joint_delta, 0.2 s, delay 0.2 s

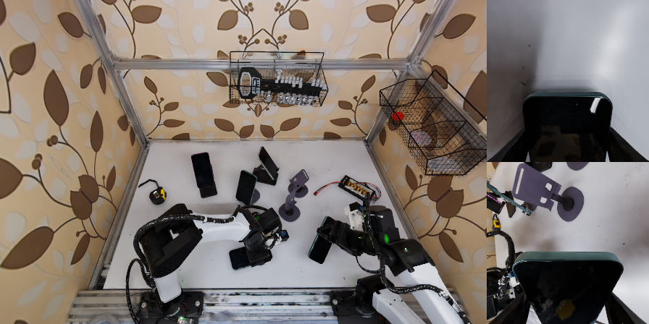R joints 13 33 32 -51 -22 39, 168 -198 139, 48 51 -71, -12 -76 -63, 71. L joints -60 99 56 -39 3 16, 160 23 16, 3 -17 -98, -96 -26 2, 71. Camera -162 77 885, 65 -1 -76, -1 -100 0

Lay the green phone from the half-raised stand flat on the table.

R500500500500500500459 L502503498491492509458
